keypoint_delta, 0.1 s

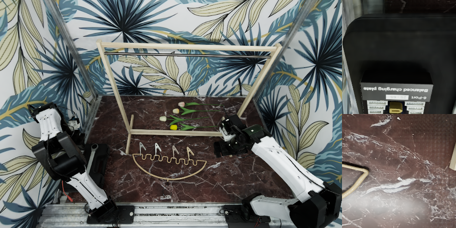R 271 713 346, -4 97 23, 99 0 17, 91. L -459 747 378, 1 99 -11, 100 0 4, 84. Camera 881, 2 79 62, 100 -2 0

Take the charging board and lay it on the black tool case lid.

R500500500495500500504500501 L506458499499504506490499506
